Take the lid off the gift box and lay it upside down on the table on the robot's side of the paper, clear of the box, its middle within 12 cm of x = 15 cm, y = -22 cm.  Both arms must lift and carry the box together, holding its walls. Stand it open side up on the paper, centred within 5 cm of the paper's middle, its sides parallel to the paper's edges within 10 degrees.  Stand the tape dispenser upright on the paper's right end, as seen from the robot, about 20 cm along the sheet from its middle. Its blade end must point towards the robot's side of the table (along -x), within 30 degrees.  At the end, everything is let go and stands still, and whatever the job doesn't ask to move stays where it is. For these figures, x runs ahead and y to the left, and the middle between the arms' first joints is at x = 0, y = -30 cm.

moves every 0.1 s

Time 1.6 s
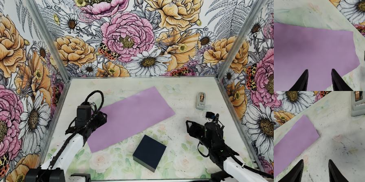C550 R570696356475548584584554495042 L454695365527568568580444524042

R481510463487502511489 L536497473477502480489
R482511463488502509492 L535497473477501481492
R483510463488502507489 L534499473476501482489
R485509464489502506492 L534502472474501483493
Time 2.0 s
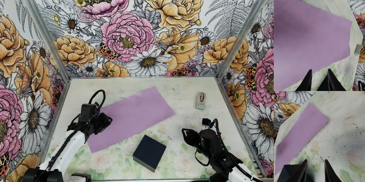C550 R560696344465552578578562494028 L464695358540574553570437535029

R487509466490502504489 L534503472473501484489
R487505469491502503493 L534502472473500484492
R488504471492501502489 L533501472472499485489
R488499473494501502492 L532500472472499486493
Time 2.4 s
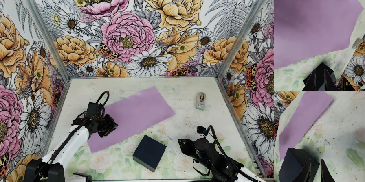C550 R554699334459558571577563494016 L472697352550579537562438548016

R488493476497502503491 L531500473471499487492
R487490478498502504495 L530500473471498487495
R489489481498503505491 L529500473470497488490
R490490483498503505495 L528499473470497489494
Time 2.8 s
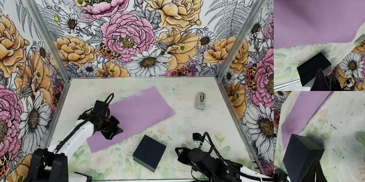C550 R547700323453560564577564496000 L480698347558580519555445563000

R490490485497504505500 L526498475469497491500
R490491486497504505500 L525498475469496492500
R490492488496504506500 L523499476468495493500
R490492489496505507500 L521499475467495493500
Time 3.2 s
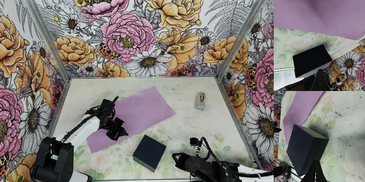C550 R542701315448562558574567494000 L488700342563578499549462579000

R494491495497505506500 L515497480475496495500
R494490495497505507500 L513496481475496496500
R494490496497505507500 L513494481475496497500
R494490496497505507500 L512495483477496497500
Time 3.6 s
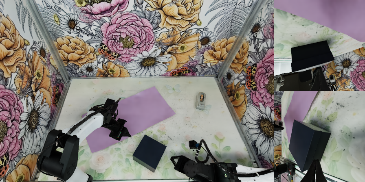C550 R541702313446563556571569490000 L491700340565575489545474586000

R494490497497505506500 L511496482476496498500
R494490498497505507500 L509496482476496498500
R494489498497505507500 L510496483475496499500
R495489500498504506500 L508495484479497499500
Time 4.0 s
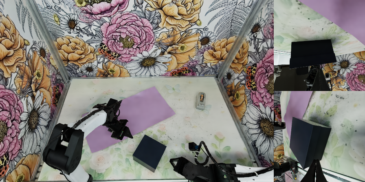C550 R539702310445564553568571485000 L493702338566572479541489591000

R494490499497504507500 L508495483478496500500
R493490498496504508500 L508494483476495500500
R492491497496504508500 L508495483475495500500
R493491498497503507500 L506495484479497500500
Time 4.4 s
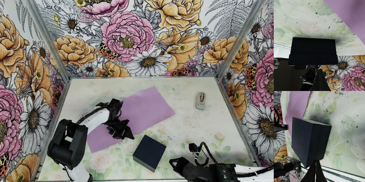C550 R539702309444564552565574480000 L495702337567569472537501593000

R494491499498502505500 L504493485484498500500
R496492500499501504500 L503491486488499499500
R496492500500501503500 L503492487489499499500
R496492500500501503500 L502492488489499499500
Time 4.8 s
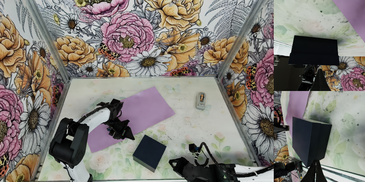C550 R538702309443564552563574478000 L495702336567568470537505593000

R496492500500501503500 L502492488490499499500
R496492501 L502494489491499500500
R497493501 L501497490492500500500
R498494501 L500499494495500500500
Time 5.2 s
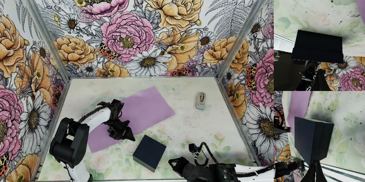C550 R537701309442563552562575478000 L496701334568565466536511593000

R499497501 L499500497
hold
hold
hold
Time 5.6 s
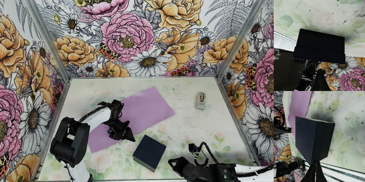C550 R537700309442563552561576478000 L496700333568564465536513592000

hold
R494512505501502500500 L500510505501502500500
R488525509501504500500 L500520509501505500500
R487531510501504500500 L502525507501504500500
R492532508500503500500 L504524504502504500500
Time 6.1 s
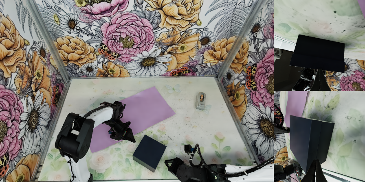C550 R534707310445565553564573477000 L496705335567564461538515591000

R494517508500502503500 L505514501504502499500
R494506507500502505500 L505510498503502500500
R494504506 L507509494
R496508505 L508507493
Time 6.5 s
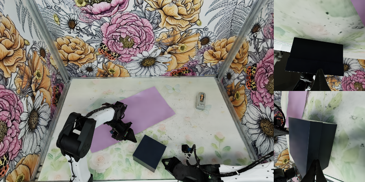C550 R531708312444562555560576476000 L498707335567564462540512591000

R495507506 L508506492
R494505506 L508505492
R492500504 L508502493
R489495502499497500500 L508499494
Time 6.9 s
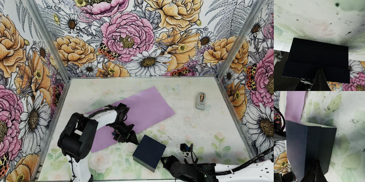C550 R530710314447563556562574475000 L501709333566565461540514590000

R490494501499497501500 L506498496
R490493500499497502500 L506497495
R490491500499497503500 L506496493
R490490500499497503500 L506495492
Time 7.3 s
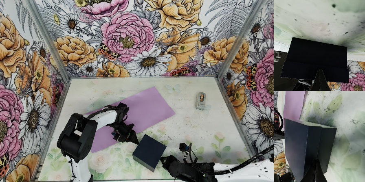C550 R530710314448564556564573475000 L501709333566565462538514591000

R491487500499497504500 L505492492
R491484500500498504500 L505489492
R491478501500498505500 L505484492
R491473501500498506500 L504479492
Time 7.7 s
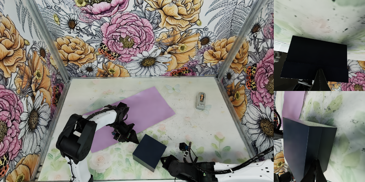C550 R530709314449566555565571475000 L501707333566566463538513591000

R491466501500498506500 L504471493
R492461501501499506500 L504465494
R493456501501499505500 L503460494
R495454501501499505500 L501457492
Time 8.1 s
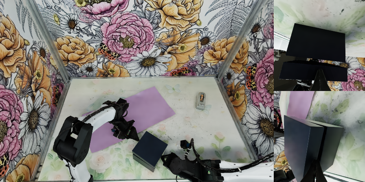C550 R529700314448566554565572475000 L501699334566566464538512592000

R495465501501499505500 L501468491
R495477501501499505500 L501479490
R495488502501499504500 L501490490
R495491502501499504500 L501493491
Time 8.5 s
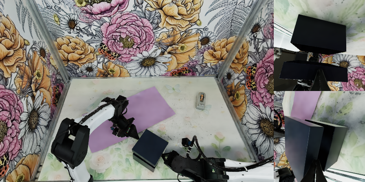C550 R529695314447565554564573475000 L501694334565566463538513591000

R494490502501499504500 L502493493
R494491502501499504500 L503493493
R494491502500499504500 L503493494
R494491502500500504500 L503494495
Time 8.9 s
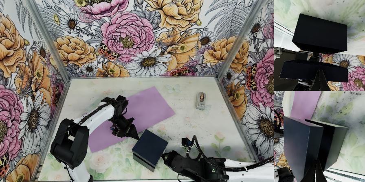C550 R529695314447565554565572476000 L501693333565566463538513591000

R494491501500500504500 L503496495
R495492501501500504500 L503497496
R495492501501500504500 L503498496
R495493501501500504500 L503499496
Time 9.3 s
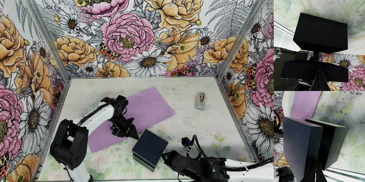C550 R529694314447566553565572476000 L501692333565566463538513591000

R495493502501500504500 L503499497
R495493502501501504500 L503499497
R495493502501501504500 L503499497
R495493502501501504500 L503499497
R495494502501501504500 L503499497
R495493502501501504500 L503499497
R495493502501501504500 L503499497
R495493502501501504500 L503499497
R494492502501501504500 L504498496
R492491503501501504500 L505498495
R485488504503499503500 L497496495501502497500
R478485505506498502500 L490494494503503496500
R467482507510493498500 L479492495508506493500
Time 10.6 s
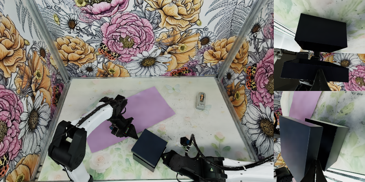C550 R528694314449567553568570477000 L499691333566567465540509591000

R459478508514490496500 L471492495512509490500
R456478508517487494500 L468495497515511489500
R457479507519485494500 L469498497517514488500
R459481506520484493500 L472500497518515489500
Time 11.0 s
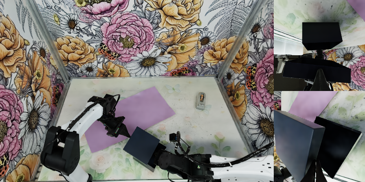C550 R519693316451568554577563491000 L490688333569566470546492588000

R460482505520483493500 L473502497518516489500
R461483505520483492500 L474503496519516489500
R462483505519483492500 L475504495519516490500
R463485505519483491500 L476505494518516490500
